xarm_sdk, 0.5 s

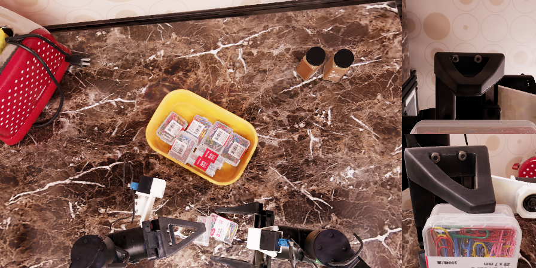R 207 -12 218, 23 97 -1, 97 -23 -2, 76. L 221 28 223, 12 -99 -1, 3 0 100, 68. Camera 232 16 951, 22 -2 -98, -11 -99 -1
right.set_servo_cartesian([207.4, -11.9, 218.4, -116.4, -88.7, 13.3])
right.set_gripper_position(725)
left.set_servo_cartesian([220.6, 28.3, 222.6, 90.4, 1.5, 7.0])
left.set_gripper_position(651)

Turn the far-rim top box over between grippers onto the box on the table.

right.set_servo_cartesian([213.5, 3.4, 224.2, -38.0, -88.7, -66.0])
right.set_gripper_position(734)
left.set_servo_cartesian([220.6, 28.3, 222.7, 90.4, 1.5, 7.0])
left.set_gripper_position(550)
